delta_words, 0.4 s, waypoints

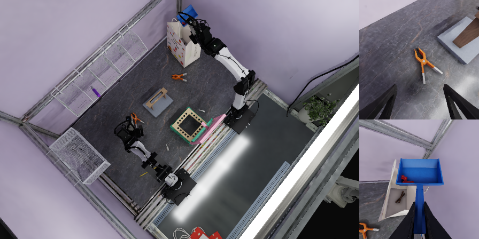R 91 1123 854, -25 43 87, 80 -41 43, 14. L -289 1426 345, -9 73 67, 99 -1 13, 84. Camera 1498, 0 96 27, 100 0 0

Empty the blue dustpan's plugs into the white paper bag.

R left 6 up 16 away 12 tipaway 3 cw 1 tipleft 1 close 14 L left 1 tipaway 0 close 1
